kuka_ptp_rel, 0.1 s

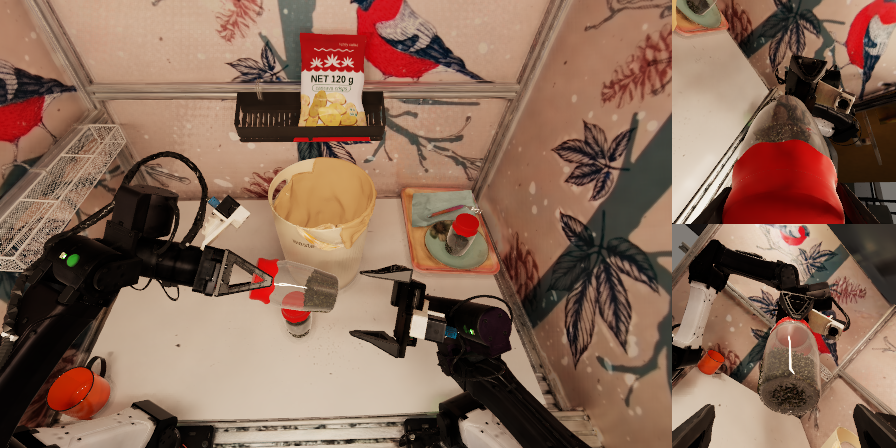R joints 19 44 21 62 -66 -7, 133 -99 356, 2 97 26, 74 -19 65, 93. L joints -27 66 86 -61 59 -21, 157 66 396, -4 -93 -36, -54 -29 79, 65. Camera -127 -40 841, 67 -3 -74, -3 -100 1

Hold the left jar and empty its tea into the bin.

R: PTP_REL {A1 0.05, A2 0.09, A3 0.08, A4 -0.03, A5 0.01, A6 -0.06}
R: GRIP(94.0)
L: PTP_REL {A1 0.02, A2 0.04, A3 -0.09, A4 0.40, A5 0.24, A6 -0.15}
L: GRIP(24.7)
